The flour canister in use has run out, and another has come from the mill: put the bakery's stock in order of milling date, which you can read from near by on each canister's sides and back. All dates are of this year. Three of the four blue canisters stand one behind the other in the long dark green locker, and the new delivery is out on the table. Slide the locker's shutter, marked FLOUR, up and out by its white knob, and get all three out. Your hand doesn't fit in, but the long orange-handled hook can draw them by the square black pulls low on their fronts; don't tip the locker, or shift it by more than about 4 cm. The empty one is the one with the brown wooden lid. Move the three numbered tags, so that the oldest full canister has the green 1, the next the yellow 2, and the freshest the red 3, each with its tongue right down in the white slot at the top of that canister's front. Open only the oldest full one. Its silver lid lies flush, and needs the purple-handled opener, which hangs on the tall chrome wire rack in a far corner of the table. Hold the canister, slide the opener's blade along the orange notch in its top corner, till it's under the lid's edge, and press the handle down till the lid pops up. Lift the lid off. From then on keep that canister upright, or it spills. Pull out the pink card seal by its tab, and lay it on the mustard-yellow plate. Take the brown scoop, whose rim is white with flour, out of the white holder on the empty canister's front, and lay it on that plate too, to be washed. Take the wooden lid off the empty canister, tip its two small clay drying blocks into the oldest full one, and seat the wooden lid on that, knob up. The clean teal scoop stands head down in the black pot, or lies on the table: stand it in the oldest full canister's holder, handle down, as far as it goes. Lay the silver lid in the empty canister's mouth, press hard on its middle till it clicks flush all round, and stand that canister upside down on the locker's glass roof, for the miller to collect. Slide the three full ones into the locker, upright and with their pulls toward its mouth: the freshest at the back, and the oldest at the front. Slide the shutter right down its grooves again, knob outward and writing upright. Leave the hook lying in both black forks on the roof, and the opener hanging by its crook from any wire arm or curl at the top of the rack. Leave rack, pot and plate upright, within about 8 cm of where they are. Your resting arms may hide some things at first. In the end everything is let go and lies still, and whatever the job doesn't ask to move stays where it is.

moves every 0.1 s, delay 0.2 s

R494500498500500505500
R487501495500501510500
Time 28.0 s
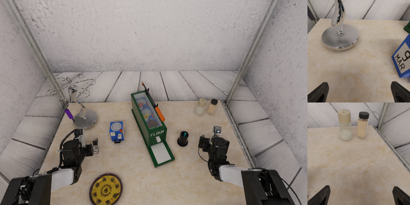C546 R586695372522535591598495479094 L416697367491546589599500510094

R472503489499502522500
R459503483499503533500
R445502477499505545500
R438503474498506553500
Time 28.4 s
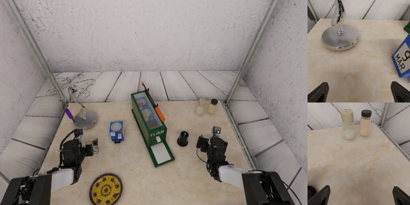C546 R579694370516538591597510479094 L416697367491546589599500510094

R433501473499506557500
R432499474499506558500
R432495476500506558500
R433489479502506558500
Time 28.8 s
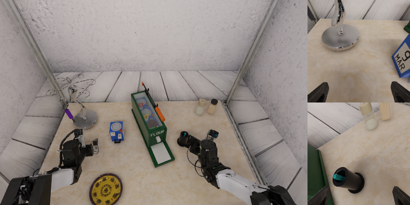C546 R556691363495540592580557480094 L416697367491546589599500510094

R435483481504506558500
R437476483506507559500
R447473488507508556500
R455473491506508552500
